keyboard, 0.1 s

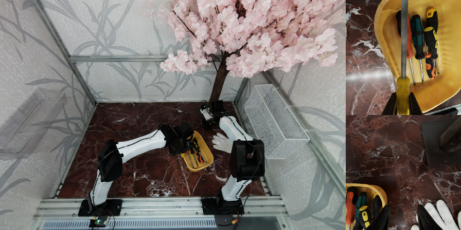R 202 759 545, -18 88 44, 93 0 38, 37. L 48 771 384, 27 95 18, 96 -28 6, 17. Camera 884, 0 77 64, 100 0 0

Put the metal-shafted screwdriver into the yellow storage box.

R> x1 L> d18 f1 s6 q3 l1 x17
